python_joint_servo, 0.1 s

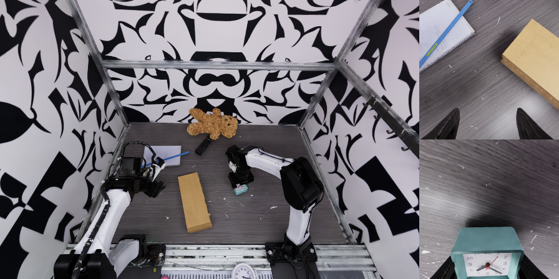R joints 32 110 77 -59 0 12, 288 -126 35, -5 -3 -100, 33 -94 1, 60. L joints 0 60 43 -43 19 31, 256 251 130, 46 -33 -83, -58 -82 0, 66. Camera -123 53 885, 64 -4 -77, -2 -100 3
right.servo_j([0.557, 1.928, 1.338, -1.026, 0.002, 0.215])
right.gripper.move(0.060)
left.servo_j([0.000, 1.041, 0.749, -0.743, 0.334, 0.542])
left.gripper.move(0.066)

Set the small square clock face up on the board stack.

right.servo_j([0.559, 1.873, 1.394, -1.092, 0.002, 0.223])
right.gripper.move(0.050)
left.gripper.move(0.067)
